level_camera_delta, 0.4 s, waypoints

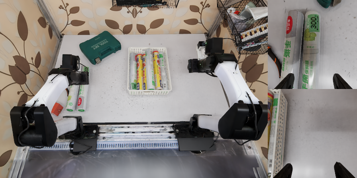R 327 659 496, -1 86 52, 100 0 2, 70. L -293 726 462, -3 88 48, 100 0 6, 66. Camera 839, 0 88 48, 100 0 0

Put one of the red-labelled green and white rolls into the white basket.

R500500500500500500501 L501504497497501500501
